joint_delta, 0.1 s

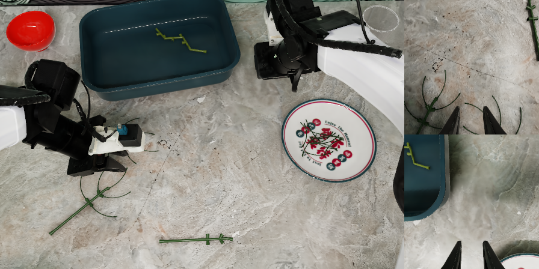R joints 20 117 93 -38 2 10, 471 -133 109, 46 13 -88, 17 -98 -5, 27. L joints -10 94 56 -44 31 78, 274 162 74, 1 -54 -84, -100 2 -3, 30. Camera 6 -7 716, 45 2 -89, 1 -100 -1

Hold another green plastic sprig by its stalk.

R481473487422501533499 L538570570427509586501
